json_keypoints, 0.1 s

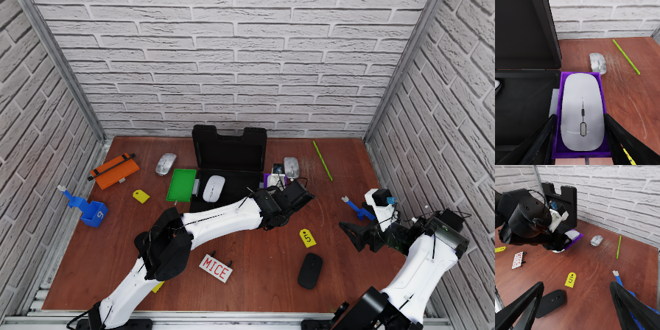R 236 -334 243, 72 56 -41, 61 -79 -1, 92. L 380 -143 125, 78 -5 -62, -6 -100 1, 68. Camera -119 -43 881, 63 -1 -77, 0 -100 2
{"right": {"points": [149.6, -401.1, 292.2, 201.9, -289.7, 243.5, 270.0, -378.0, 242.3]}, "left": {"points": [286.7, -136.6, 199.5, 377.9, -186.5, 125.1, 382.8, -98.8, 124.2]}}

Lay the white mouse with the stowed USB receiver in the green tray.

{"right": {"points": [149.6, -401.1, 292.1, 201.7, -289.5, 243.5, 270.2, -378.3, 242.3]}, "left": {"points": [266.5, -110.5, 235.9, 353.2, -163.4, 158.0, 360.7, -74.5, 157.0]}}
